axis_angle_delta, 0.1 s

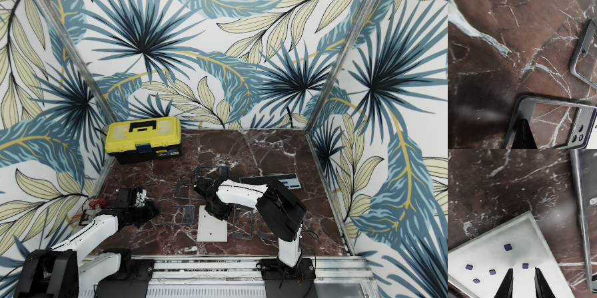R 199 -45 25, 0 0 -100, -47 -88 0, 22. L 219 234 18, 39 -36 -85, 30 -82 48, 0. Camera -110 -61 878, 62 -1 -78, -1 -100 0

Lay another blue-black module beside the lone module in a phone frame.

right position: -0.2 -0.1 -0.4; rotation: 0.00 1.00 0.06 0.3; gripper: 2.2
left position: -0.6 0.3 -0.5; rotation: 0.45 0.88 0.17 2.3
